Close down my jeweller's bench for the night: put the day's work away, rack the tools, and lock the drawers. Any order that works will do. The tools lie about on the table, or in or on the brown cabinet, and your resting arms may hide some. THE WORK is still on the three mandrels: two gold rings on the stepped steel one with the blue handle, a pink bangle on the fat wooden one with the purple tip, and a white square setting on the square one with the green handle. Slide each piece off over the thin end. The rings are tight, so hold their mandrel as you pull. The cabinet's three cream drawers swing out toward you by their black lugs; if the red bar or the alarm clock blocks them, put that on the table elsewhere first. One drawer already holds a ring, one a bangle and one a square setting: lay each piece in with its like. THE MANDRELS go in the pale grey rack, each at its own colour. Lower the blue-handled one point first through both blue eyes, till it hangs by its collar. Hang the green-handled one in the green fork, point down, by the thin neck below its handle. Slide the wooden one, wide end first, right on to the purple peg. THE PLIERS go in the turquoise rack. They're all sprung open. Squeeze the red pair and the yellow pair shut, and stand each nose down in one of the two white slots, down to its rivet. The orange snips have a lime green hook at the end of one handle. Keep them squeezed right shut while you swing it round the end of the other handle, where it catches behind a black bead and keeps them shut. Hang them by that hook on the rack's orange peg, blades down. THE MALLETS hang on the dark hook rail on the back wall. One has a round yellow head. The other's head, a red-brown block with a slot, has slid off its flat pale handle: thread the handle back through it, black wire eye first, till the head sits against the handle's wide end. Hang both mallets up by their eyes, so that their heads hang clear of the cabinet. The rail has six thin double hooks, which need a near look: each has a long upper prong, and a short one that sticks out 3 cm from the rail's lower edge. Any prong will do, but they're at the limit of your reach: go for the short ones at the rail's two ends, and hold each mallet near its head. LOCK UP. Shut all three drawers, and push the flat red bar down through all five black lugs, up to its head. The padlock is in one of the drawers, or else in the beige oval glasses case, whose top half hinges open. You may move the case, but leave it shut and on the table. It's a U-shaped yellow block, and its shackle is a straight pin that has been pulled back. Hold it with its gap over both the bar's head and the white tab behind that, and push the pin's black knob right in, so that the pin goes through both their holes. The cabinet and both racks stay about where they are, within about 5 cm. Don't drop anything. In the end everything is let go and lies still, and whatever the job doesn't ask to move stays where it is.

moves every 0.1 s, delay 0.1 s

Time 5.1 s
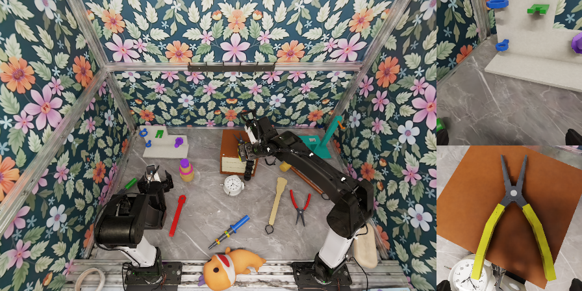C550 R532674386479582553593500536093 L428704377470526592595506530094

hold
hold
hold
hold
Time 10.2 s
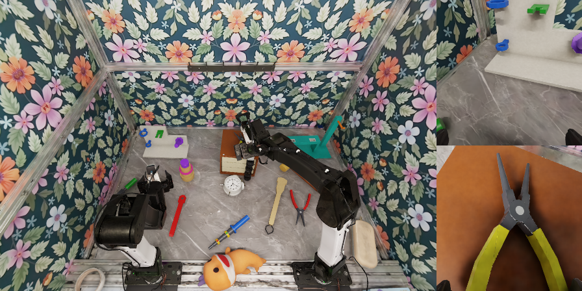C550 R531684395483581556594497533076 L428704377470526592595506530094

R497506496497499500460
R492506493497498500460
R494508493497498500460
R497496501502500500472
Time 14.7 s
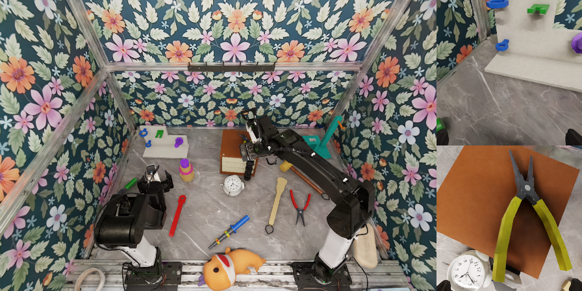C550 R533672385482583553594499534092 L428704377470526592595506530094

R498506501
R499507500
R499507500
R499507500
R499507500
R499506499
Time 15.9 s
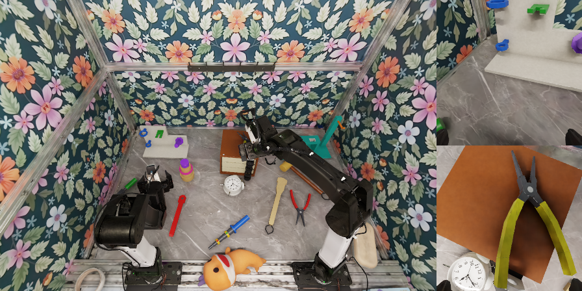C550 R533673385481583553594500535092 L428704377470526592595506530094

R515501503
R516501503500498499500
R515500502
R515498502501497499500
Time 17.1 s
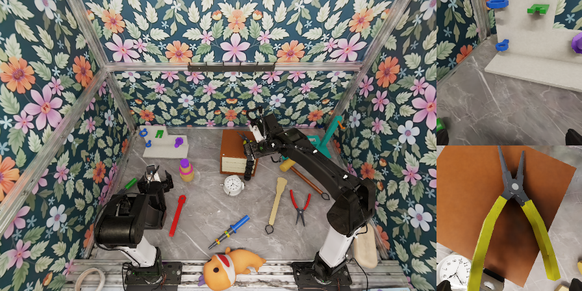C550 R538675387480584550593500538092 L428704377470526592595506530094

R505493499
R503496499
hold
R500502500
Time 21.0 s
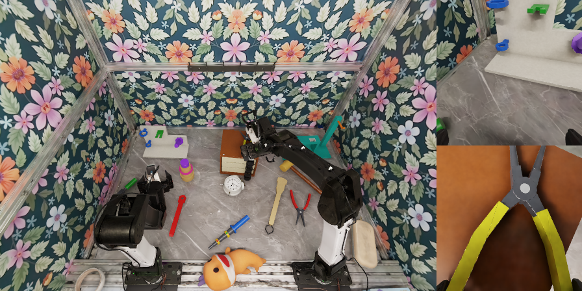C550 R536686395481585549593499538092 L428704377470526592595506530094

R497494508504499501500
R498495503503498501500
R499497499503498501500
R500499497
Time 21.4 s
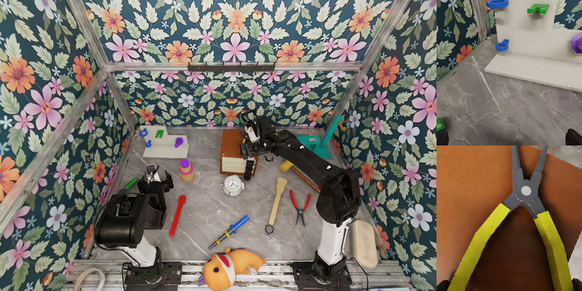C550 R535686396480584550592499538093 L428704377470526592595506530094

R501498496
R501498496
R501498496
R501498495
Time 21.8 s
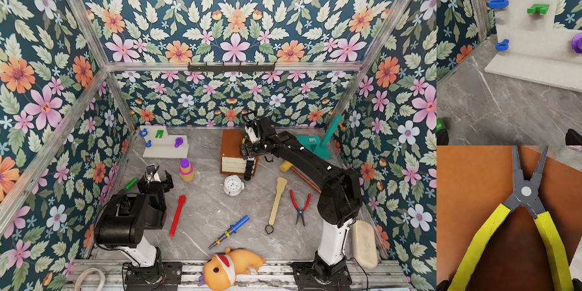C550 R535686397479583552592500538093 L428704377470526592595506530094

R501498495
R501498496
R501498496
R502499496
R502499496
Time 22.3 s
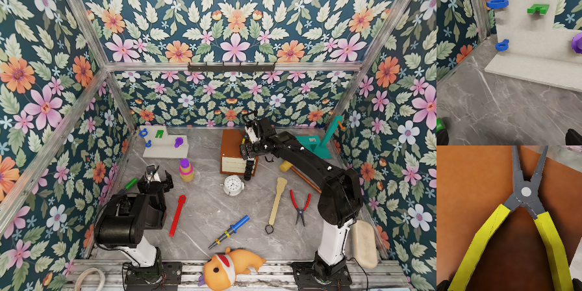C550 R535686396479583552592499539093 L428704377470526592595506530094

R502499496
R501499497
R501499498
hold
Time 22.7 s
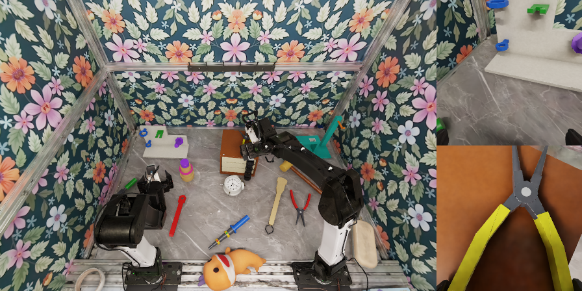C550 R536686396479583551592499540093 L428704377470526592595506530094

hold
hold
hold
hold
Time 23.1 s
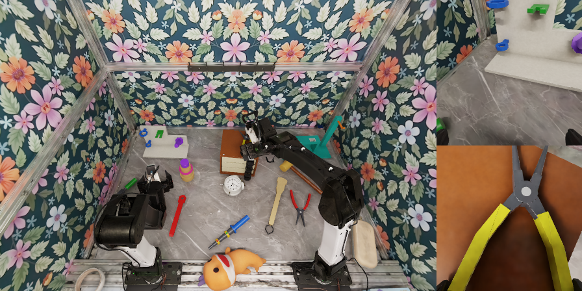C550 R536686395479583551592499540093 L428704377470526592595506530094

R499499500500501500460
R500499501500501500460
R500499501500501500460
R506500506501503499460
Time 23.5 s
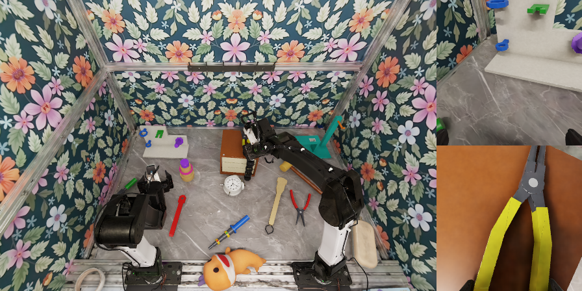C550 R533686393476584549591502542048 L428704377470526592595506530094

R508500507502503498460
R508500508502503498460
R508500507502503498460
R508500507502503498490
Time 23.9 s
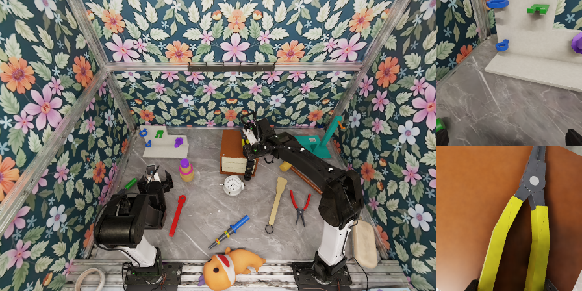C550 R533686393476584549591502542048 L428704377470526592595506530094

R508500507502503498490
R507500507502503498490
R507500507502503498490
R507500507502503498490
R507500507502503498490
R507500507502503498490
R507500507502503498490
R507500507502503498490
R507500507502503498490
R507500507502503498490
R507500507502503498490
R507500507502503498490
R502497505502503498490
R498494504502503498490
R497487504502503498490
R497480504502502498490
R497472504503502499490
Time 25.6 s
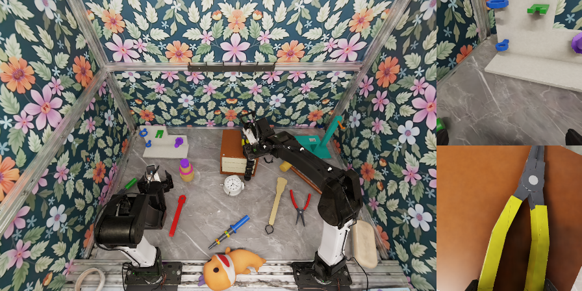C550 R533686393478585548591500541048 L428704377470526592595506530094

R497466504504501501490
R496469504504501502490
R490480499502498503490
R483493492499495504490
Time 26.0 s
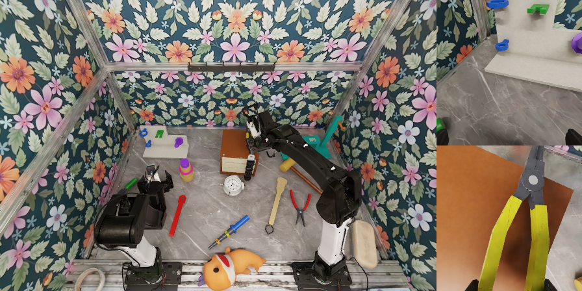C550 R538678397485583553594495535048 L428704377470526592595506530094

R479498490498494504490
R477497491499494505490
R477496492500494506490
R479495494500494506490
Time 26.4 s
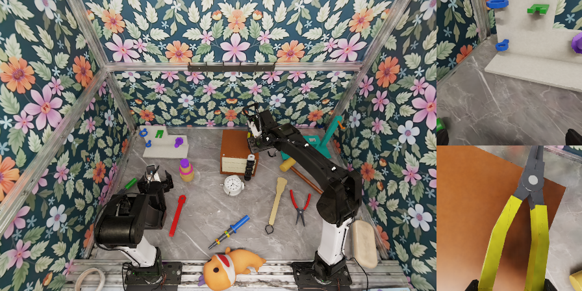C550 R538678396486584552594494535047 L428704377470526592595506530094

R481496495500495505490
R487495498501497504490
R493495501501499503490
R497495503
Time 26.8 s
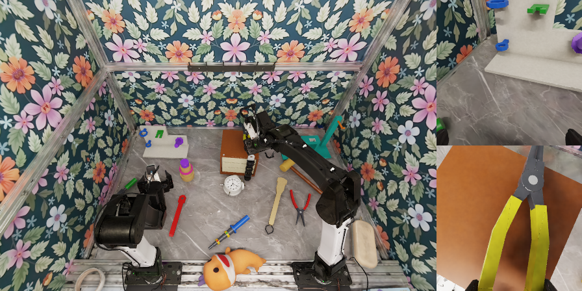C550 R533678394480584550592499540047 L428704377470526592595506530094

R499496503
R501498503
hold
hold
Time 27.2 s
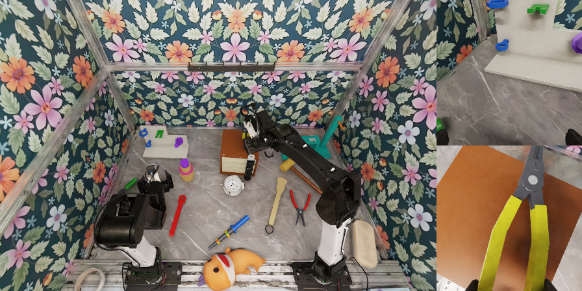C550 R533677395479583551592499539047 L428704377470526592595506530094

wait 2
R505486492
R508472483500502500490
R513468470500503500490
R519468459500505499490
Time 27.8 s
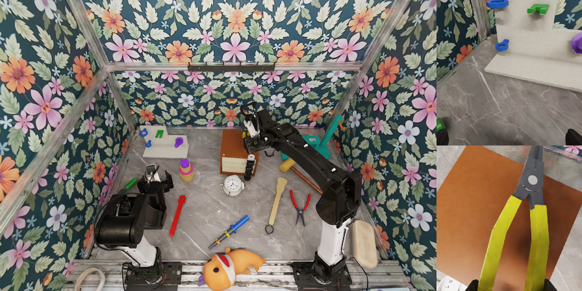C550 R534673393479583551593500538047 L428704377470526592595506530094

R520472453500505499490
R521488449498508498490
R520502449496511497490
R520512452494512496490
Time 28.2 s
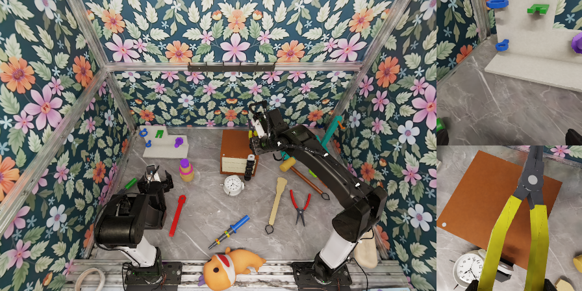C550 R538663380479581556594501533047 L428704377470526592595506530094

R518518454495515496490
R517522455497518496490
R516523460497518496490
R514527465498520497490
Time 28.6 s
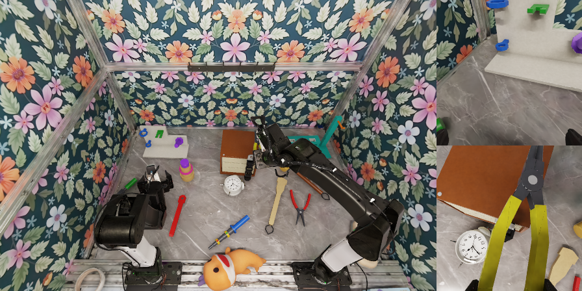C550 R539667366487583554598501521047 L428704377470526592595506530094

R513532470499523497490
R513532474500521497490
R509534478501522498490
R508534482502523498490
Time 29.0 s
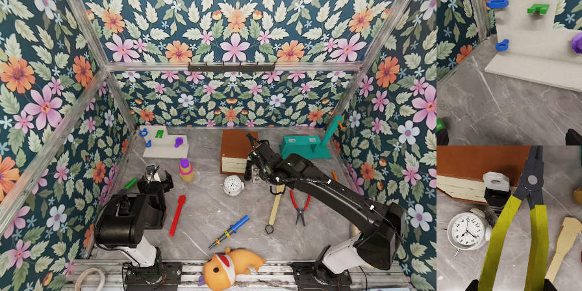C550 R539677357497585553600500504047 L428704377470526592595506530094

R508531484503521498490
R506536486502521498490
R506543487502522497490
R505545488501521496490
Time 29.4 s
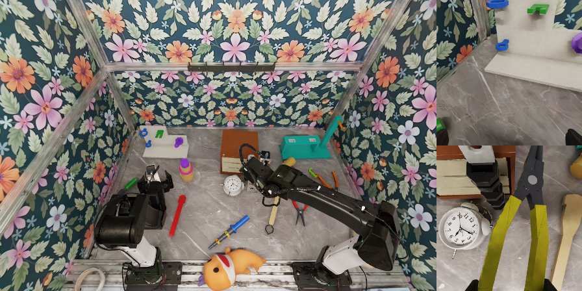C550 R538686352505584554599503486047 L428704377470526592595506530094

R504548488501521495490
R504547490501521495490
R505546491502520495490
R506548490501519494490
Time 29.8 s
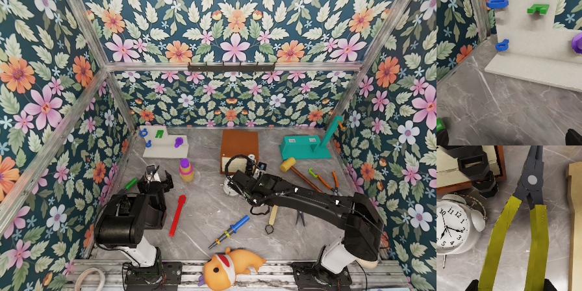C550 R534699349514585551595503468047 L428704377470526592595506530094

R507547490502518494490
R508543491502517494490
R511530493502512493490
R514525494502509493490
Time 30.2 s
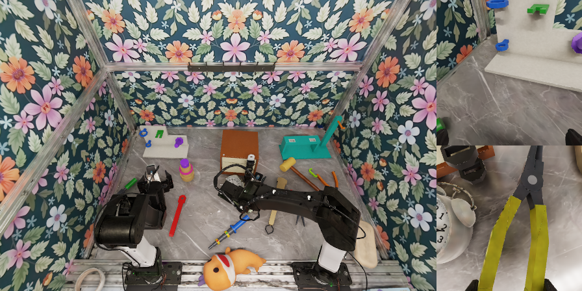C550 R531712348521586548589504454047 L428704377470526592595506530094

R515522494502507493490
R515524494501505492490
R516525492500504490490
R517519493500503490490
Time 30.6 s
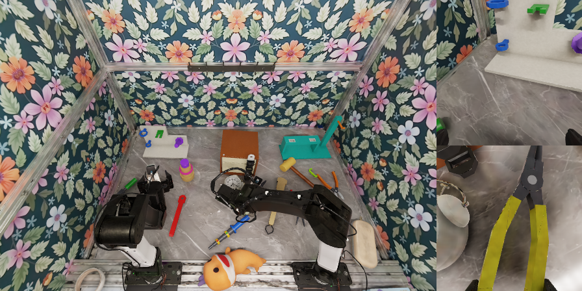C550 R530717348522585547585507448047 L428704377470526592595506530094

R518516493500501490490
R519514494500500490490
R519516494499500489490
R520518493499500489490
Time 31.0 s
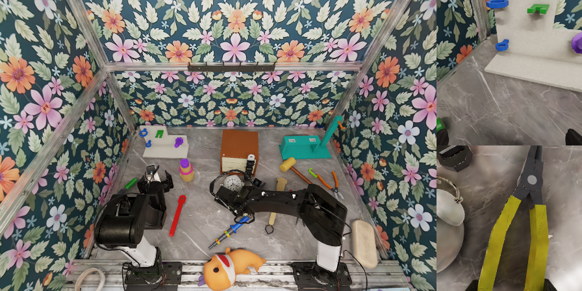C550 R529719348521585547584508447047 L428704377470526592595506530094

R520518493499500489490
R520516493499499489490
R520513493499499489490
R520511493499499489490
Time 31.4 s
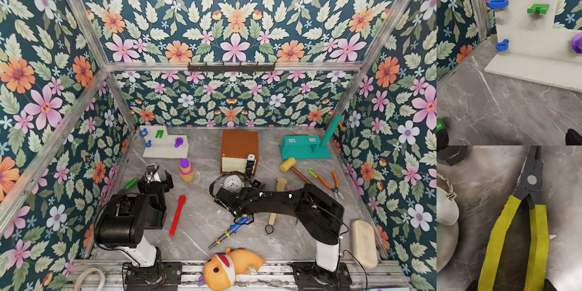C550 R529722348522585547584508447047 L428704377470526592595506530094

R521509493499499489490
R521509493499499488490
R522509492499499488490
R519508493499499489490
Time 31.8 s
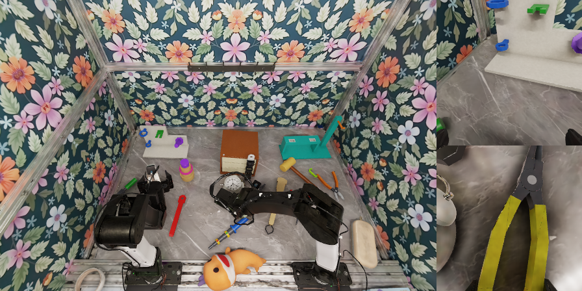C550 R531723348524585547584506447047 L428704377470526592595506530094

R514504494499499492490
R508501497499500495490
R505500498
R502500499
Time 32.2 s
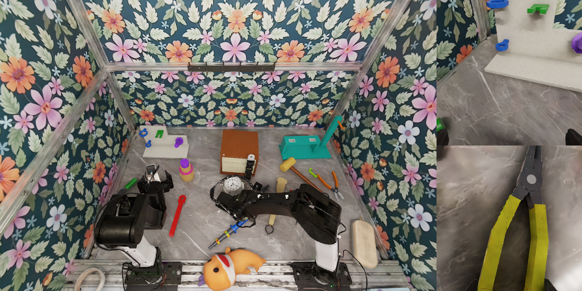C550 R534724346530583547585499447047 L428704377470526592595506530094

hold
hold
R498499501
R498499501
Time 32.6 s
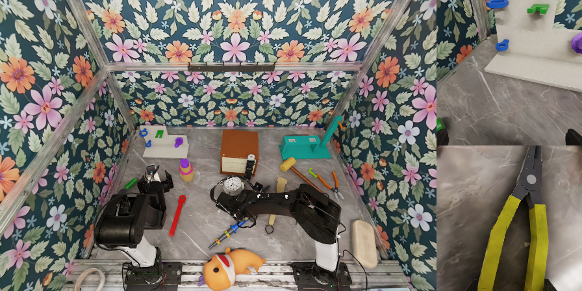C550 R535724346531583547585499447047 L428704377470526592595506530094

R498499501
R498499501
R498499501
R498499501
R498499501
R498499501500500501540
R498499501500500501540
R498499501500500501540
R499499501500500501509
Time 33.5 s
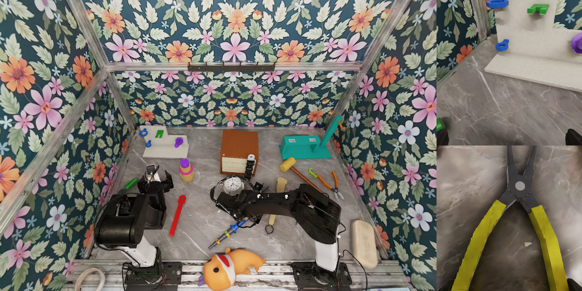C550 R534724346530583547585499447089 L428704377470526592595506530094

hold
hold
hold
hold
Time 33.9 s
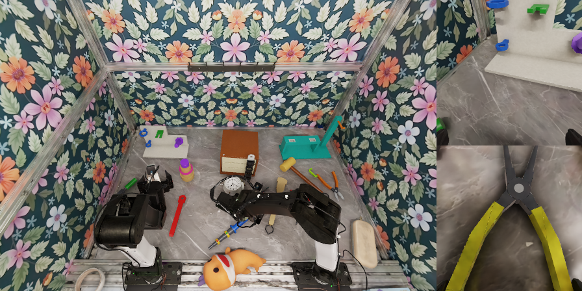C550 R534724346530583547585499447093 L428704377470526592595506530094

R494486492
R489472483
R488466480499496500500
R491465481498492499500
R501473488497487496500
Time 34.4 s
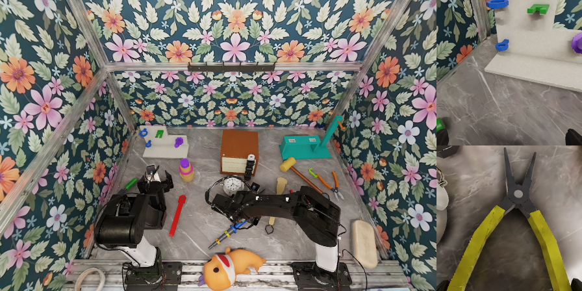C550 R530718342528583548587499450093 L428704377470526592595506530094

R505480495495482494500
R505487498494477493500
R505491498494474492500
R504493498494473493500
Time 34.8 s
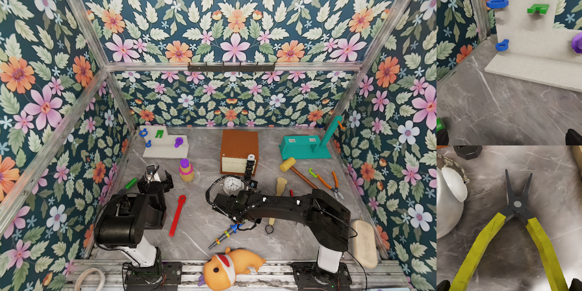C550 R531713341525583550594492467093 L428704377470526592595506530094

R501493500494472494500
R500493502494472495500
R499494502494472495500
R499494502494472495500
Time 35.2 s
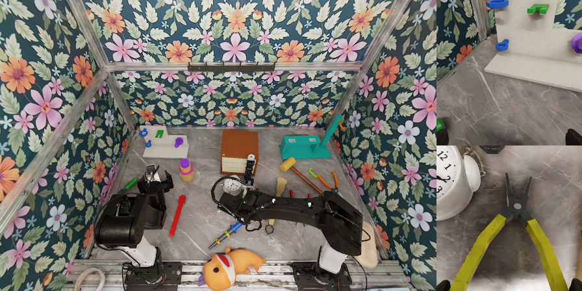C550 R532711341518584550598484492093 L428704377470526592595506530094

R498495501494471495500
R498495501494471495500
R497495501494471496500
R497495501494471496500
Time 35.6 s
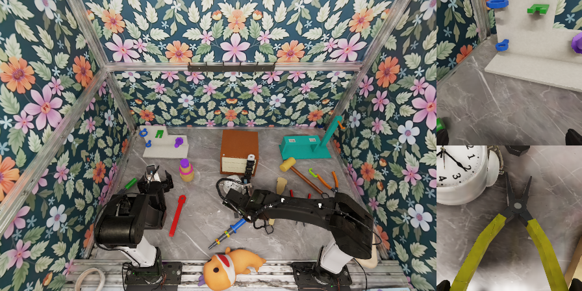C550 R533709342512586549596477518093 L428704377470526592595506530094

R497495501494471496500
R497495501494471496500
R496495500494470496500
R495495500494470497500
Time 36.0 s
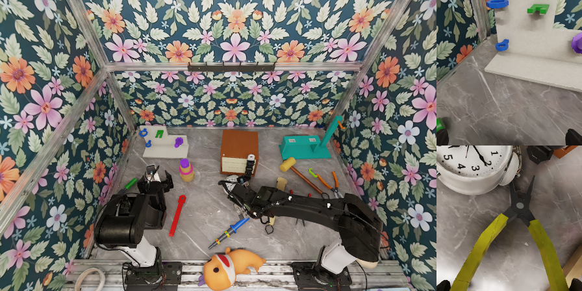C550 R534708343507589545586472542093 L428704377470526592595506530094

R494495499494470497500
R494496499494470498500
R493496499494469498500
R493495499494469498500
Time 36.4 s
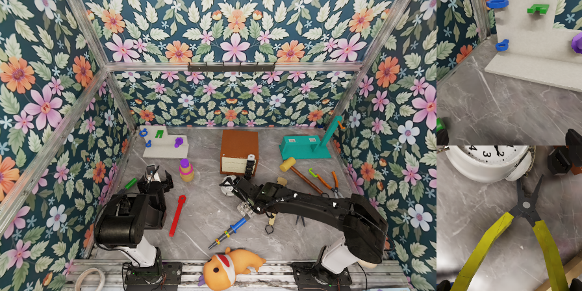C550 R535707343502591541571470564093 L428704377470526592595506530094

R492494499494469499500
R492492499494469499500
R491490499494469499500
R490488499494469500500
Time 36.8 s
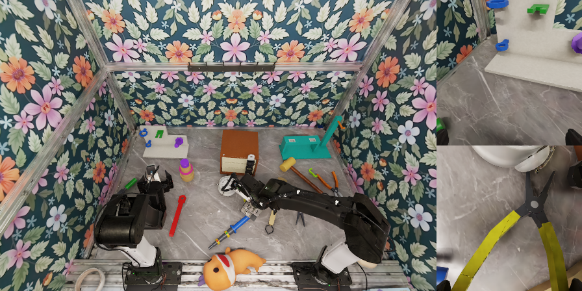C550 R536708344499594535550470581093 L428704377470526592595506530094

R490489499494469500500
R492491498494469499500
R493493498493469498500
R493495498493469498500
